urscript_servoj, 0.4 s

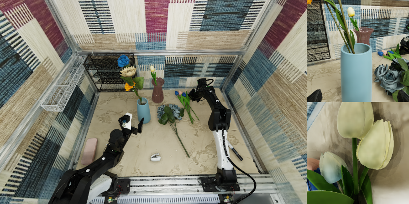R joints 1 155 146 -52 -17 42, 622 -248 24, 44 30 -85, -48 -72 -50, 4. L joints -20 64 15 49 3 0, 330 172 202, 92 -39 -1, -39 -92 0, 90. Camera -85 59 870, 62 0 -78, -2 -100 -2
servoj([0.0089, 2.7113, 2.5500, -0.9086, -0.3021, 0.7275]) # right
rq_move(245) # right
servoj([-0.3547, 1.1224, 0.2637, 0.8582, 0.0467, 0.0079]) # left
rq_move(2) # left

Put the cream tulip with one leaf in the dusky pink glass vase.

servoj([0.0131, 2.6031, 2.4537, -0.7798, -0.1865, 0.6585]) # right
rq_move(255) # right
rq_move(0) # left
